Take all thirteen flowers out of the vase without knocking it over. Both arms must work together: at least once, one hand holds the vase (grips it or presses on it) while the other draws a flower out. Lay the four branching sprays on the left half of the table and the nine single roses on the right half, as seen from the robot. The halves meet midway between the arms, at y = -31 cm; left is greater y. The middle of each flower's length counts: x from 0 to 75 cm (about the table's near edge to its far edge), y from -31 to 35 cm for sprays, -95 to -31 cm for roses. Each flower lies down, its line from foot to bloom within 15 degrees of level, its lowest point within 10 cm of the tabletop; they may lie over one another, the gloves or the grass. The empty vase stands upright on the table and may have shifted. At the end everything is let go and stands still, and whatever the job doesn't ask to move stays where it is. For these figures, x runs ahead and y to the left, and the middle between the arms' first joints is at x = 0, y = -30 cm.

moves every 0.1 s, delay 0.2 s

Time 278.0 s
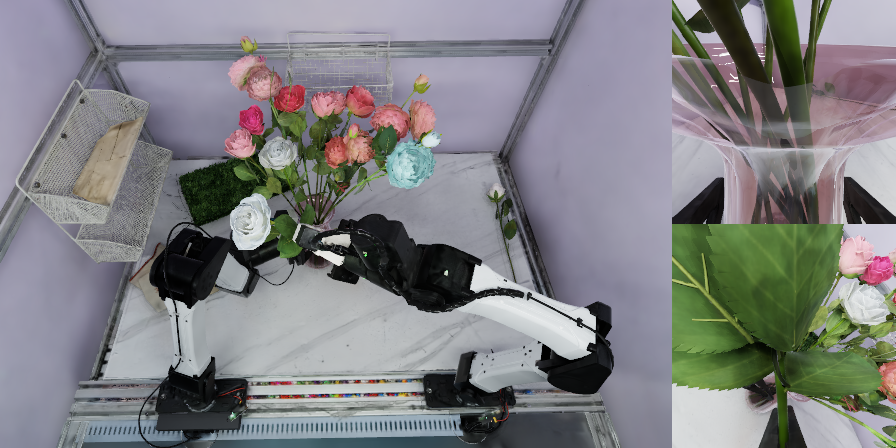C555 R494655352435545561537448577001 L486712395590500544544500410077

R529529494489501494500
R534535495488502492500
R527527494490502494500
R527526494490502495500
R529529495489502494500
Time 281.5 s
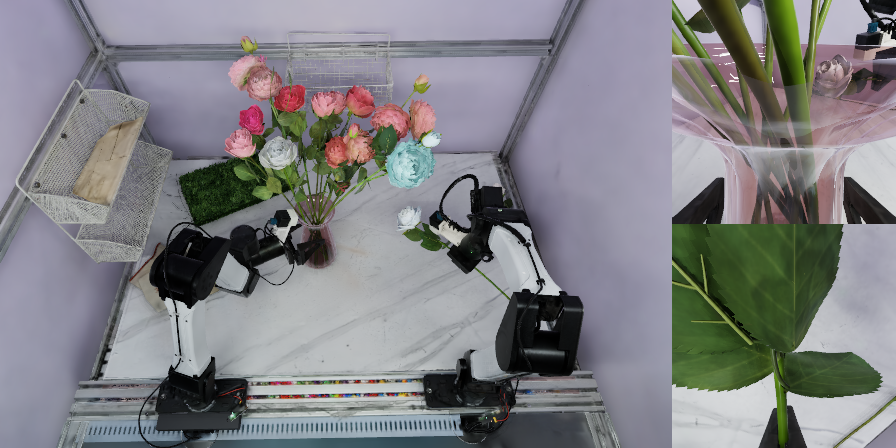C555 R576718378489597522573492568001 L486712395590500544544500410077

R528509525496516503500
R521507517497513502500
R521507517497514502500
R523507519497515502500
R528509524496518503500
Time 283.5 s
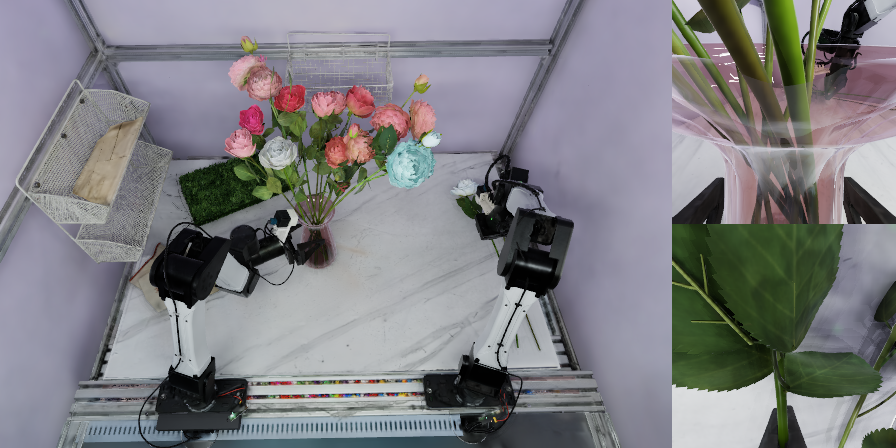C555 R605740408500598520599496517001 L486712395590500544544500410077

R504511497497505502500
R503513496497504503500
R503509496497504503500
R502506496498503502500
R502504495498503502500
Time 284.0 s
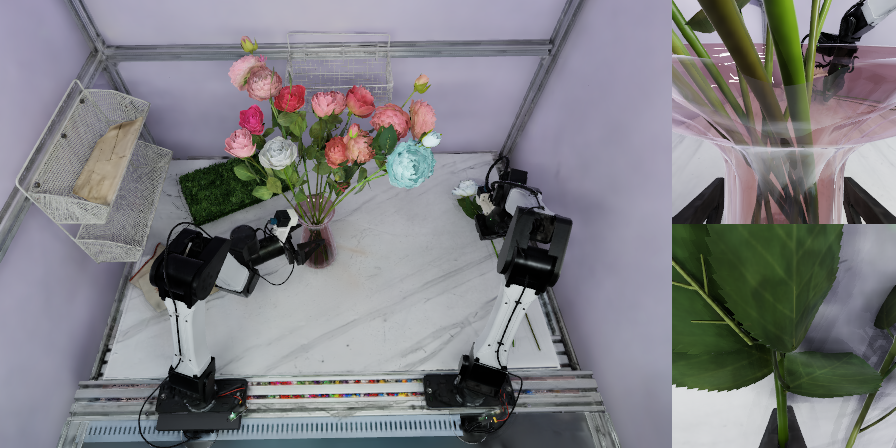C555 R606743409501598520599496515001 L486712395590500544544500410077

R501504495498503502500
R501504494497503503500
R501504493497503503500
R500504493497502503500
R499503495497501503500
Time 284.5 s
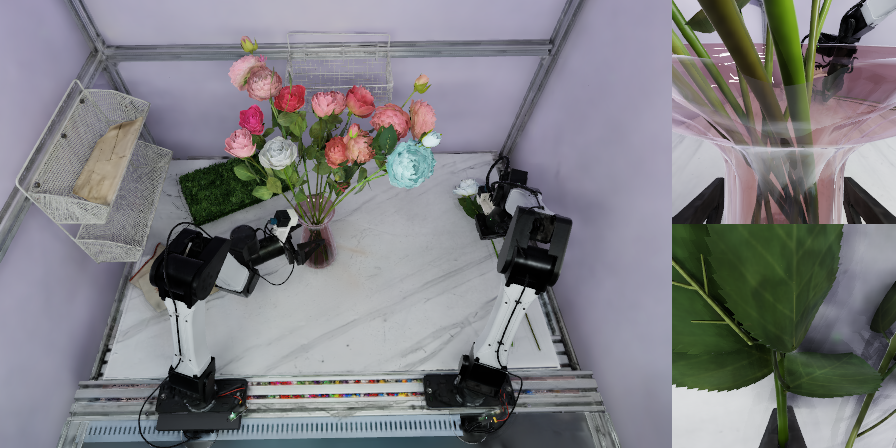C555 R607743409501598520599496513001 L486712395590500544544500410077

R497502497498500502500
R497501498
R498498501
R499498502
R499498502
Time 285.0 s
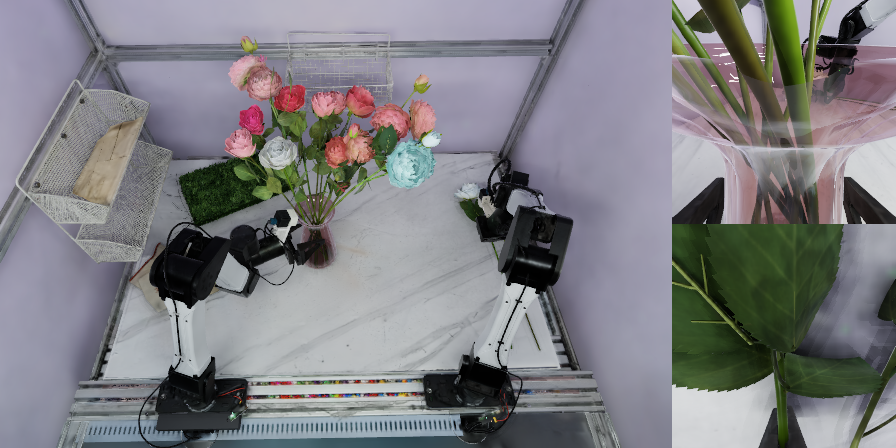C555 R607745407500598518599498512001 L486712395590500544544500410077

R500498502
R500498501
R500498501
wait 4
R501499501501500500526
R501499501501500500526
R500499501500500500518
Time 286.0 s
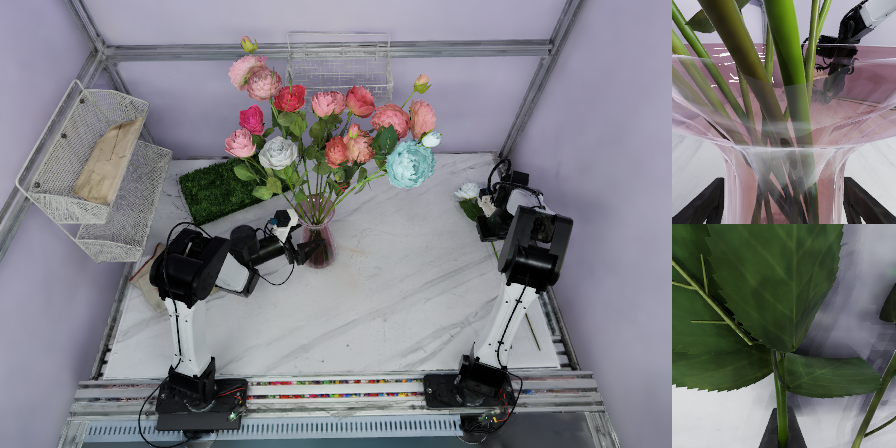C555 R607744408500598518599498512009 L486712395590500544544500410077

hold
hold
hold
R499488497502500501500
R497476494505499501500
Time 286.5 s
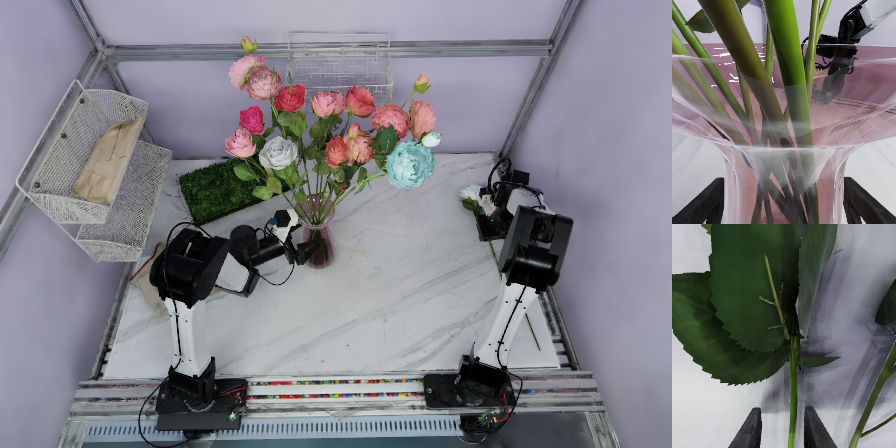C555 R607744408500598519599498512026 L486712395590500544544500410077

R487459490510499503500
R478445486515498504500
R463445485520498507500
R452452486522498509500
R448468489520499510507
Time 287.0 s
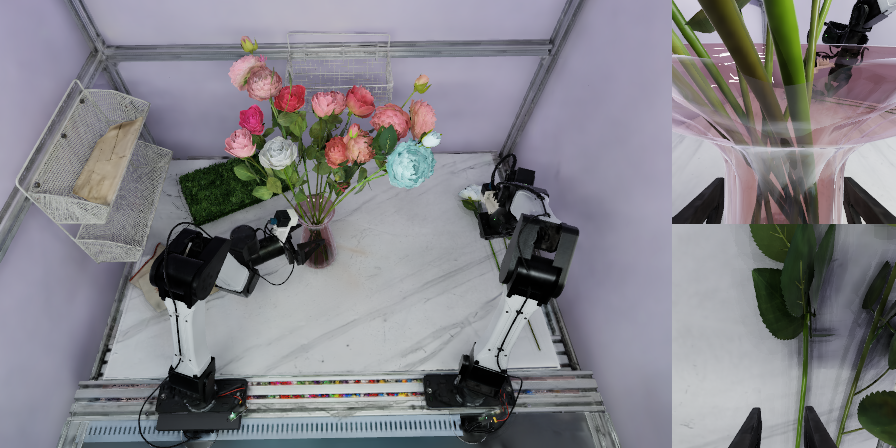C555 R602730404496595530599500513026 L486712395590500544544500410077

R448477495519498510507
R454481498518499509500
R457482498518500509500
R457481498519500509500
R456480499520499509500
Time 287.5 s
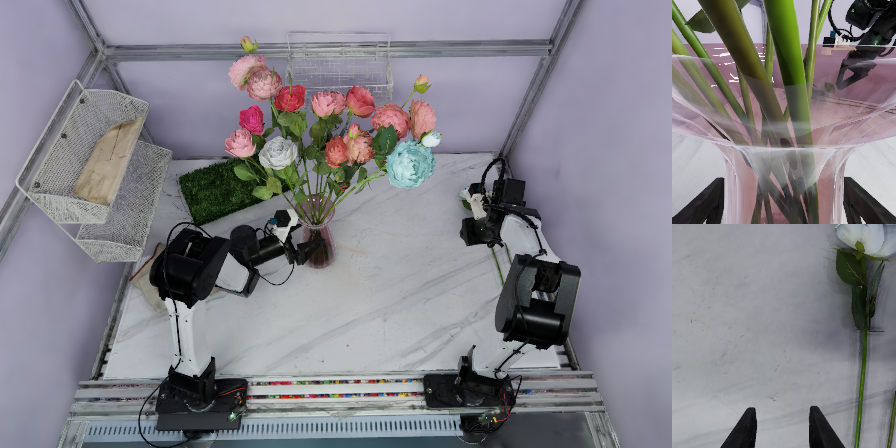C555 R583721397485586548598508516033 L486712395590500544544500410077

R457480499520499508500
R457479499520499508500
R458479499520499508500
R459478499520499509500
R460478499520499508500
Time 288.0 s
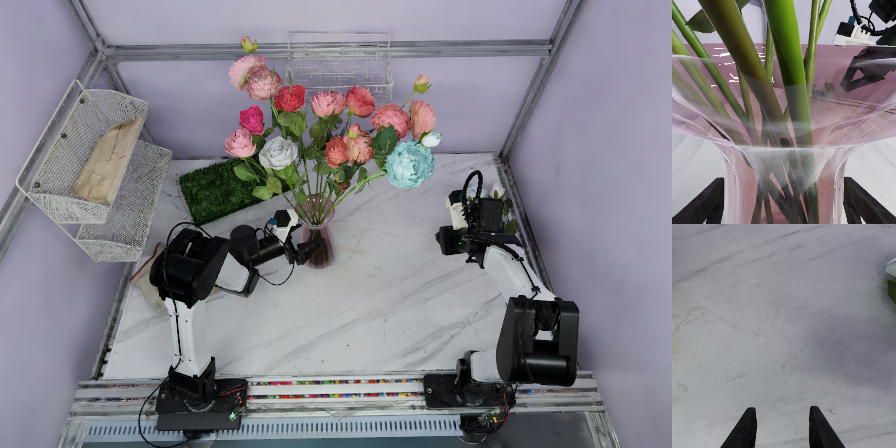C555 R563716392473572564596514524033 L486712395590500544544500410077

R462477499520499508500
R463476499521499507500
R464474499521500507500
R464473499521500507500
R465471499522501506500
